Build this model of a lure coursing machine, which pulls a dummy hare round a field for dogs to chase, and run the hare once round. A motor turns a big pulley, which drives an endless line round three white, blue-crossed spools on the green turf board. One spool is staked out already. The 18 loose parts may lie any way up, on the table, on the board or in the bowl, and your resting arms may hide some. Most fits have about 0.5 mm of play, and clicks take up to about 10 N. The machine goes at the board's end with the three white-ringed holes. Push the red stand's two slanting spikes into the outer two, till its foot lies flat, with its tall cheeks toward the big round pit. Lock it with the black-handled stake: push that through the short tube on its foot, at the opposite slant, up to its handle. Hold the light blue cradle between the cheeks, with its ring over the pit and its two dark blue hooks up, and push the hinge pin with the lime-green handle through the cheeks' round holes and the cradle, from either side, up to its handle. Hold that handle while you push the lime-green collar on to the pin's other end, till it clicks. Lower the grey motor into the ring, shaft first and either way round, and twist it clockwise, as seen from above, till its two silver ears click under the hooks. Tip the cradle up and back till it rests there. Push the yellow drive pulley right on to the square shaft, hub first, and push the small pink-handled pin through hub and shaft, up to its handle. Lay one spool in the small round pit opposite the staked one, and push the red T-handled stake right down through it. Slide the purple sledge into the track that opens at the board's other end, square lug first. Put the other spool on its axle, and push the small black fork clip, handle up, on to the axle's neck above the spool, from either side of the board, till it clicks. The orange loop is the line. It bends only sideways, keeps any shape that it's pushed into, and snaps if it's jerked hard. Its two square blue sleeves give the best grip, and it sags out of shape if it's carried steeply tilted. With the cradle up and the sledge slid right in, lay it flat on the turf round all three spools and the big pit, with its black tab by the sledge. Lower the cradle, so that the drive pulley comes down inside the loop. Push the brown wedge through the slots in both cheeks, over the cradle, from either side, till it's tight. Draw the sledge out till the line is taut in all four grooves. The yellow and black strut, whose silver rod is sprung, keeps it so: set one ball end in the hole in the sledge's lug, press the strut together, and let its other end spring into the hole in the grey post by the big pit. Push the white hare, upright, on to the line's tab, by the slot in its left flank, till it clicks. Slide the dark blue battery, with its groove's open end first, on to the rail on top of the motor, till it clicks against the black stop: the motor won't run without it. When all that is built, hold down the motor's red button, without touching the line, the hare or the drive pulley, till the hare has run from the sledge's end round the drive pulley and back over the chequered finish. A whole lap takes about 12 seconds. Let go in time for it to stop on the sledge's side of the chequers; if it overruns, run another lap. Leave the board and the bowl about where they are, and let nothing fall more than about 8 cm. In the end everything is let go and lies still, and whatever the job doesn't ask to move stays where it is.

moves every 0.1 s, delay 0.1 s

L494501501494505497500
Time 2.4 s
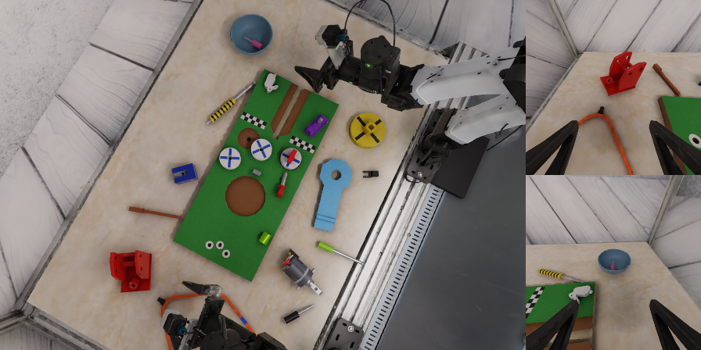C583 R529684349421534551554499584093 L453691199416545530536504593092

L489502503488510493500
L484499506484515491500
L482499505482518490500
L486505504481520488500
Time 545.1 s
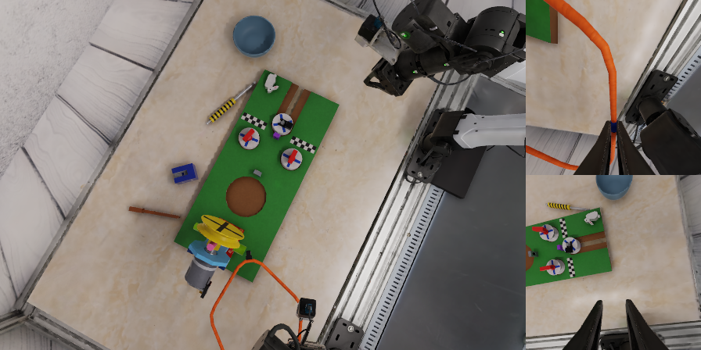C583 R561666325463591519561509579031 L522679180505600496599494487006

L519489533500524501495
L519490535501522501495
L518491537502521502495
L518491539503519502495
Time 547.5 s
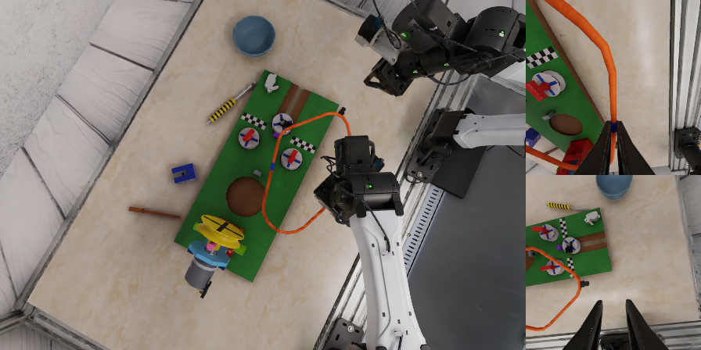C583 R561666325463591518561509579031 L541684258499600499570500429006

L459504518500501500495
L460506518501501501495
L460507519501501501495
L472505514
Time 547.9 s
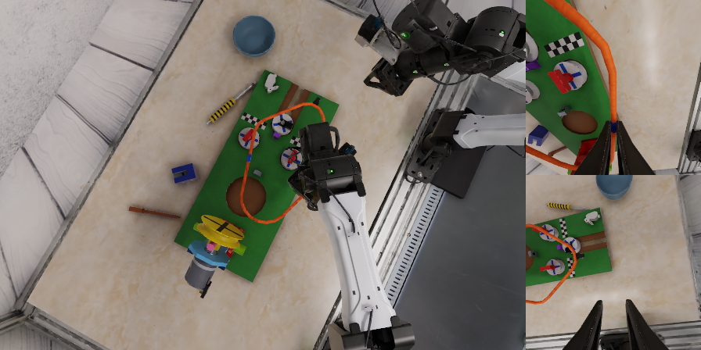C583 R561666325463591518561509579031 L528686264499600500573500431006

L476511510501501501495
L480515505
L480517507501500501495
L482523505
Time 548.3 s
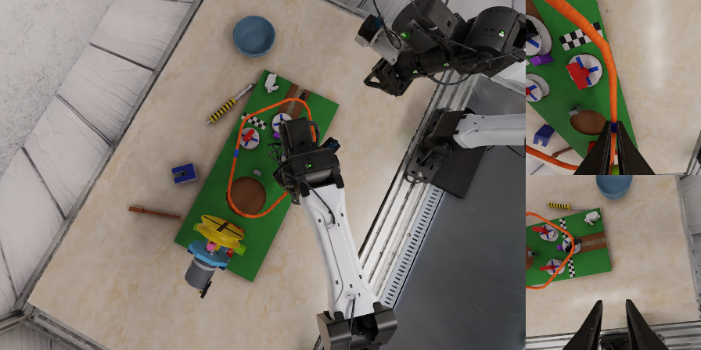C583 R561666325463591518561509579031 L521688267499600501573502432006

L487524503
L492521502499501500495
L493516503
L494512504
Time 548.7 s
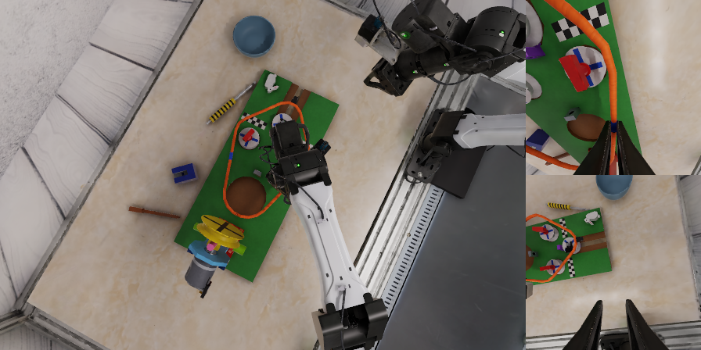C583 R561666325463591519561509579031 L518693267499600500574501433006

L494513501
L495513501
L495514499499501500495
L495512500
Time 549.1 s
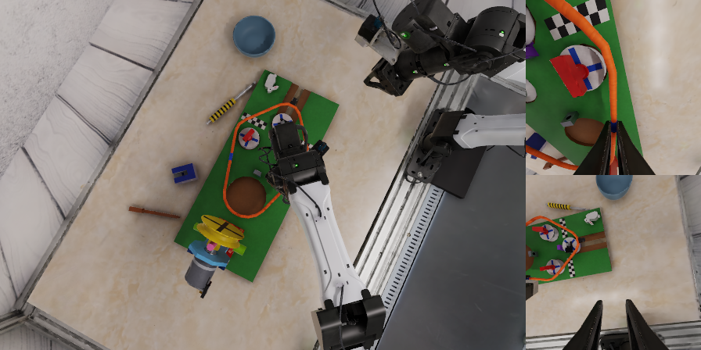C583 R561666325463591519561509579031 L518697267499600500574501433006

L495509501
L495507502
L495505502
L495504501
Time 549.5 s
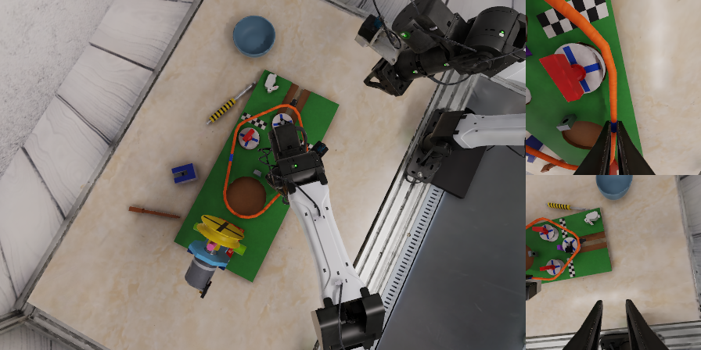C583 R561666325463591518561509579031 L518698267499600500574500433006

L495505501
L495505501
L496504501
L498503501
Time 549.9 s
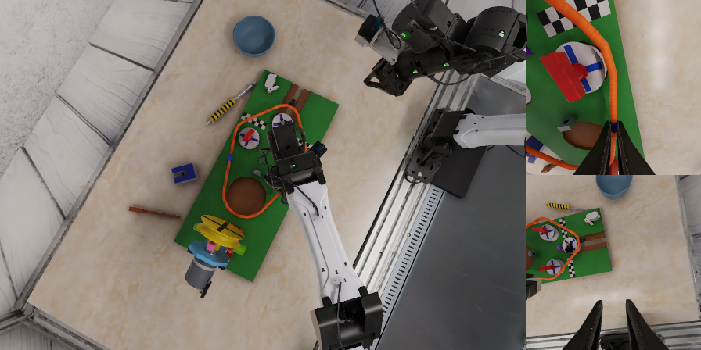C583 R561666325463591518561509579031 L517699267499600500574500433006

hold
L500498502
L500498501
L500498501
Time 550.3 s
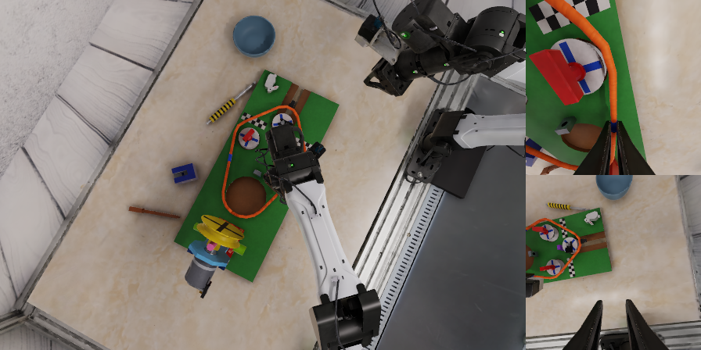C583 R561666325463591519561509579031 L517700267499600499574500432006

L500498501
L500498501
L500498501
L500498501
L500498501
L500498501
L500498501
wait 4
L500501498499500500495
L500503498498499500495
L501504497
L501506496497499500495
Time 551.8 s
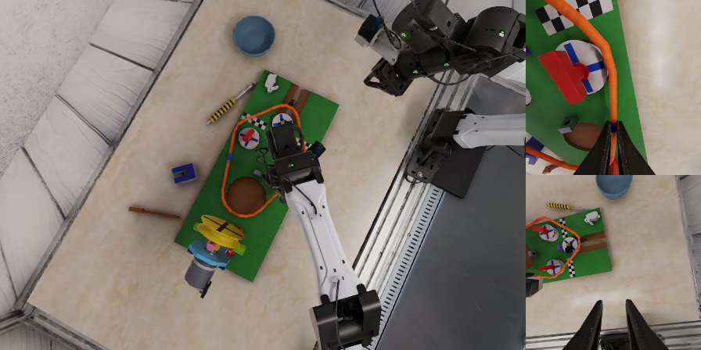C583 R561666325463591519561509579031 L517699268499600500574501432006

L502507496497499500495
L502507496497499500495
L502507496497499500495
L502507496497499500495
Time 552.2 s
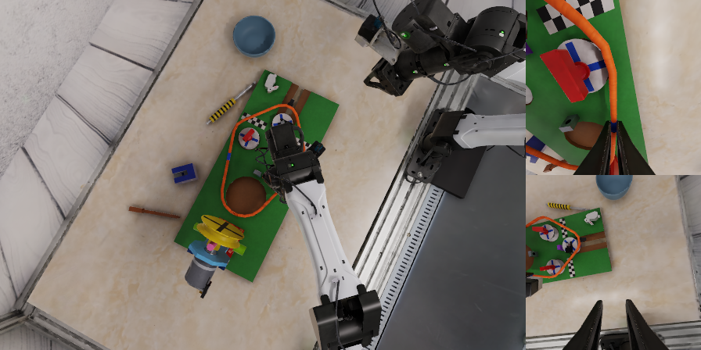C583 R561666325463591519561509579031 L516699268498600500574501432006

L502507496497499499495
L502507496497499499495
L502506496
L502504498
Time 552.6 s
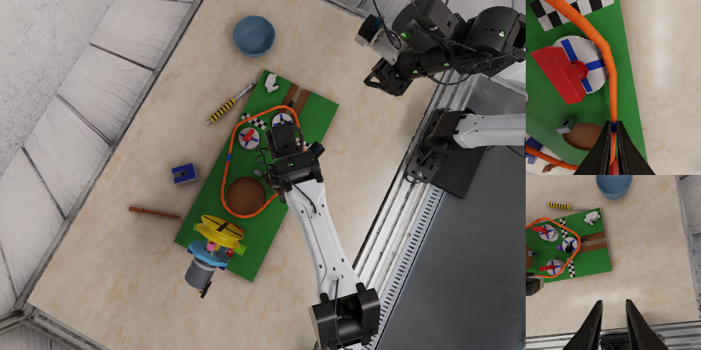C583 R561666325463591519561509579031 L516700267498600498574500433006

L501501498
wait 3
L502502500
L503504500
L502507500
L501509500
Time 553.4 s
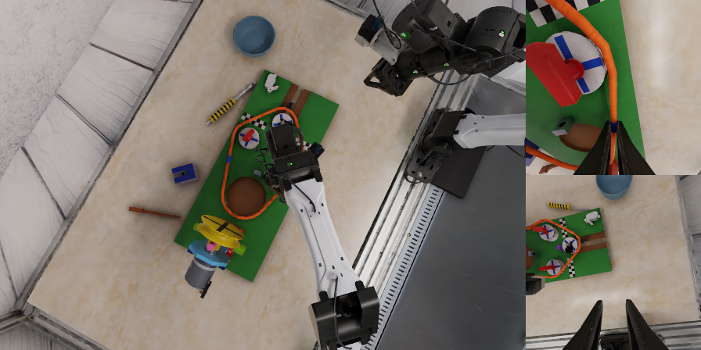C583 R561666325463591519561509579031 L516701267499600497575499433006

L501511501
L501511502
L501512502
L501512502
